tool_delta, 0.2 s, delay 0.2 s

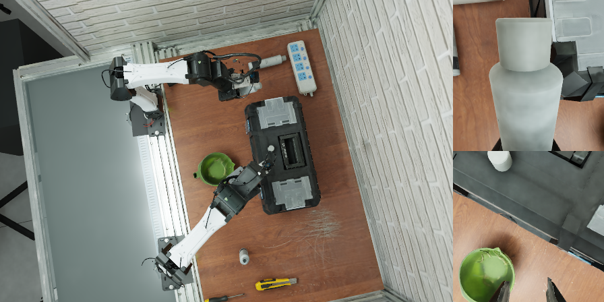R 71 1101 54, 28 92 29, 62 5 -78, 33. L 34 1121 360, 48 88 -2, 9 -7 -99, 31. Camera 1332, -1 99 13, 100 1 0

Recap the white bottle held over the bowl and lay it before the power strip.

R538489510502509492501 L525453536505477494469
